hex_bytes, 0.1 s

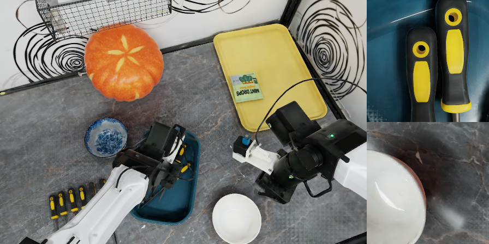R 177 633 134, -29 95 -11, 58 26 77, 25. L -50 736 210, 15 95 28, 88 1 -48, 5. Camera 754, 0 90 43, 100 0 0

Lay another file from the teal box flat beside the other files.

800800800800800800B2C81B7FB75D80280F800FFF
